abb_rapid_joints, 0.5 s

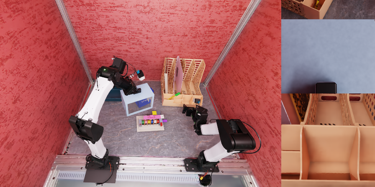R joints 2 91 20 52 4 2, 388 -306 99, 94 -5 -33, -5 -100 1, 89. L joints -16 98 115 -78 32 41, 335 109 324, 23 -62 -75, -92 -39 4, 16. Camera -135 86 872, 63 0 -77, 2 -100 2
T_ROB_R: MoveAbsJ [2.0,91.5,19.9,52.4,4.4,2.1], vmax, fine, tool0;
T_ROB_R: g_MoveTo 88.8;
T_ROB_L: MoveAbsJ [-16.4,98.4,114.9,-78.2,32.0,40.9], vmax, fine, tool0;
T_ROB_L: g_MoveTo 16.0;

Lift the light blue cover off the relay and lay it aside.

T_ROB_L: MoveAbsJ [-6.5,91.2,105.3,-69.5,31.3,39.4], vmax, fine, tool0;
T_ROB_L: g_MoveTo 0.0;
